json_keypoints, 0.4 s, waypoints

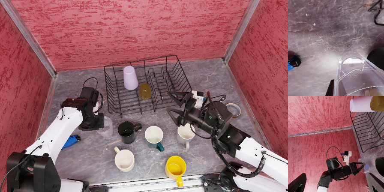R 266 -82 285, 70 70 -11, -16 0 -99, 94. L 274 245 118, 16 0 -99, -3 -100 0, 8. Camera -82 43 854, 56 -4 -83, -9 -100 -2
{"right": {"points": [181.8, -166.1, 298.2, 274.8, -81.6, 341.2, 257.0, -81.5, 228.6]}, "left": {"points": [254.7, 245.5, 236.5, 273.5, 230.7, 118.0, 274.3, 259.1, 118.0]}}

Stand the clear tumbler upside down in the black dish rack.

{"right": {"points": [181.8, -166.1, 298.3, 274.9, -81.6, 341.4, 257.0, -81.5, 228.6]}, "left": {"points": [238.8, 229.7, 332.3, 289.0, 174.9, 237.6, 287.0, 192.6, 228.4]}}
